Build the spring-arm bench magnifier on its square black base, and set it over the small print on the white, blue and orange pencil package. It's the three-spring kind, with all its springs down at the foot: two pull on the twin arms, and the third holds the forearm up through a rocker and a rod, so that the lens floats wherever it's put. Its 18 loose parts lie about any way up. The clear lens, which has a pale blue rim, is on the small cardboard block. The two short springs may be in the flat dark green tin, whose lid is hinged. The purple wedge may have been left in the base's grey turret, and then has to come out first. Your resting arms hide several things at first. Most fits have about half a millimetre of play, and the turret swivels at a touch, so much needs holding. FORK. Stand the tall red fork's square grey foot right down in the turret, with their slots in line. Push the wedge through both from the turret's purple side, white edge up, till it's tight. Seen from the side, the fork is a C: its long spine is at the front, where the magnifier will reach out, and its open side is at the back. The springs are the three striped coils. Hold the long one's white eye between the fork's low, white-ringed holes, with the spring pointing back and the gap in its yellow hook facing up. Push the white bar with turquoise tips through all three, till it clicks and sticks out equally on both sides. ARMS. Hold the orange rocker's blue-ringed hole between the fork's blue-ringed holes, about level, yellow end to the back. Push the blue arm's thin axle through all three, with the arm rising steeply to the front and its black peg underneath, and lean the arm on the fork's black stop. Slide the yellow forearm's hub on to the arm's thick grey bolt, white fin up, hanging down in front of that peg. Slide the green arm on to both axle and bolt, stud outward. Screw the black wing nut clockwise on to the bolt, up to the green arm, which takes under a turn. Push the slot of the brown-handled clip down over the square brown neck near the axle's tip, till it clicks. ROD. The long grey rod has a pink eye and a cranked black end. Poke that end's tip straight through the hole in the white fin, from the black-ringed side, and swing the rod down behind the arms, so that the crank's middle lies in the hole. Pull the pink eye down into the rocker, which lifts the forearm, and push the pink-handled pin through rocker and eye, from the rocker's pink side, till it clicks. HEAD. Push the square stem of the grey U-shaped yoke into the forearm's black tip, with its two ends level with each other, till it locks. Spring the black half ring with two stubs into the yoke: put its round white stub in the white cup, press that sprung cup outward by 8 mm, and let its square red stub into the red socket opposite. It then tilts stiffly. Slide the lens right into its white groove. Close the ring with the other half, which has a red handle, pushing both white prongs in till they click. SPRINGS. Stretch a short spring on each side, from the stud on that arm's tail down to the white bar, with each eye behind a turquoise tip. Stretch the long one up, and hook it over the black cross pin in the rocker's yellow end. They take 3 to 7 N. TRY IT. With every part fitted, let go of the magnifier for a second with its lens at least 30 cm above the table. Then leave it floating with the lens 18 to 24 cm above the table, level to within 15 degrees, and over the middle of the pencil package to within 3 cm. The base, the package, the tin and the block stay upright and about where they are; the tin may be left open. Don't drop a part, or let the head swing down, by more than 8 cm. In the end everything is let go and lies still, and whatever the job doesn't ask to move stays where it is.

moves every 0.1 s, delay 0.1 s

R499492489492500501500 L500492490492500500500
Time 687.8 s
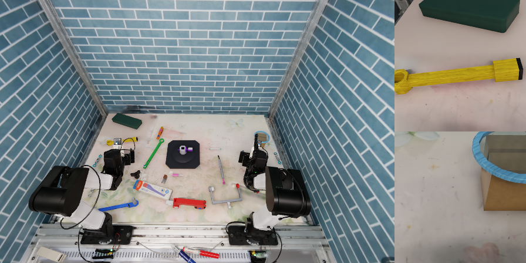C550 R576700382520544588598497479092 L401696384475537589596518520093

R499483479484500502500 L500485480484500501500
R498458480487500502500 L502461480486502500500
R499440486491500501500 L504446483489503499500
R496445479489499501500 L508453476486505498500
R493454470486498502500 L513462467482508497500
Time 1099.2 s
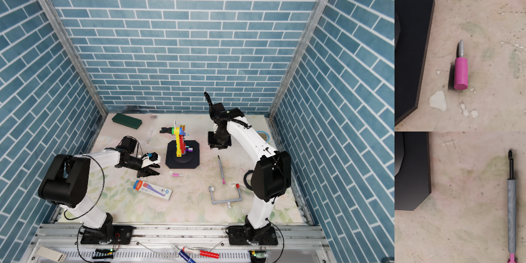C550 R523675371486598515599513504034 L455702356578562504506500400036

R536505492492496485500
R537505493492496485500
R536504493492497486500
R534504493493499487500
R531503493493501488500
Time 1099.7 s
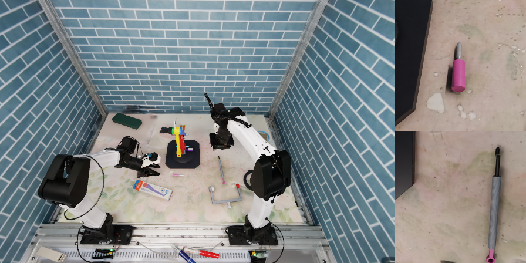C550 R527676371490599512599508513034 L456702355579561504505499400036

R529503493493502489500
R528503493493503489500
R528503494493504490500
R524503493494503491500
R518502491495502493500
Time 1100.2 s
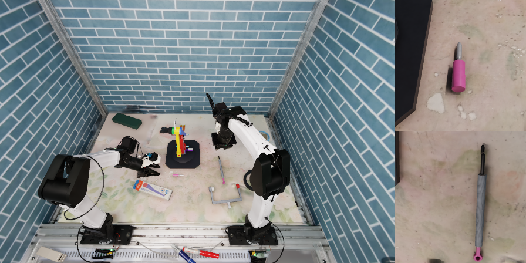C550 R531676371495599510599504512034 L456701355579561504505499400036

R510501491496501495500
R505500494497500497500
R501500496
hold
hold
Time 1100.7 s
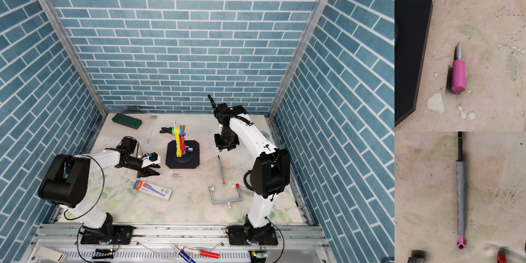C550 R534676369501600506599499511034 L456701355579561504505499400036

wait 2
R497510509503501502500 L504503503501499500500
R494520517505501503500 L508505506
R492529523507501503500 L511507509502499500500
R490534526508500504500 L513509513503498500500
R493539520506500503500 L512513512
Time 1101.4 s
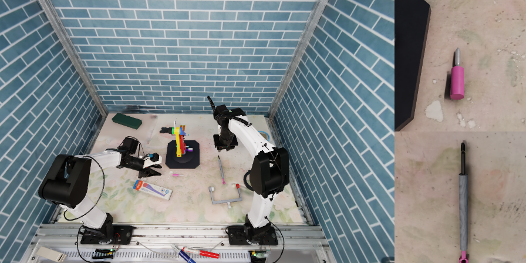C550 R533681372500600509599499511034 L458702356580560504504501400036

R496543513504501502500 L511516510
R499545507 L510516508
R501543502500501501500 L510516507499498502500
R503540499499501501500 L510517506499499503500
R502532500 L509517507499498503500
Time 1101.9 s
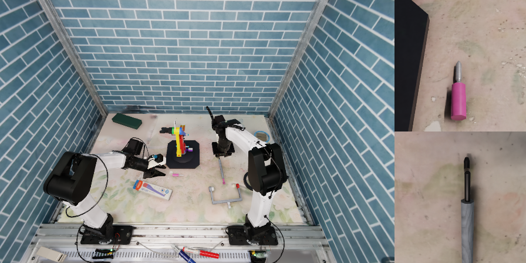C550 R533698373500600509599499511034 L463704356581559503503501400036

R501526500 L508515508500498503500
R499521502 L507514509501497503500
R499519502 L506514509501497503500
R499519501 L506515508501497503500
R500520500 L506515508501497503500
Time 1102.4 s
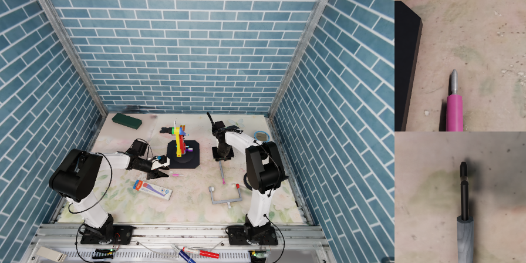C550 R534706373500600509600499510034 L467707356581559502502500400036

R500521501 L506515508500497503500
R500521501 L506515509501497503500
R501522499499500500500 L506515509501496503500
R501521496498500500500 L505514509501496503500
R501517496 L503513509501496503500
